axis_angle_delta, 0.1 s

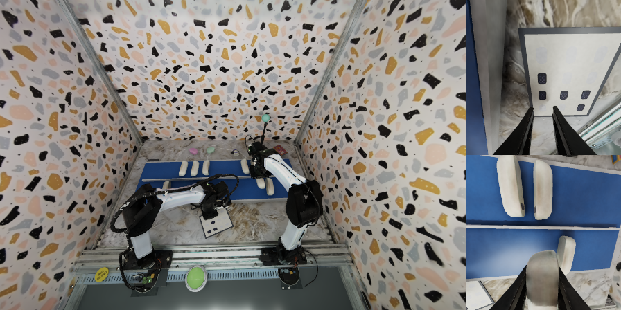R 359 -221 130, 26 -11 -96, 6 -99 13, 36. L 186 48 36, -1 4 -100, -93 -36 0, 27. Camera -139 -40 873, 66 -4 -75, -3 -100 3

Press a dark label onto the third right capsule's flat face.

right position: 0.0 0.0 -0.2; rotation: -0.30 0.95 0.06 0.3; gripper: 1.9
left position: 0.2 -0.9 0.1; rotation: -0.81 -0.53 -0.26 1.8; gripper: 2.7
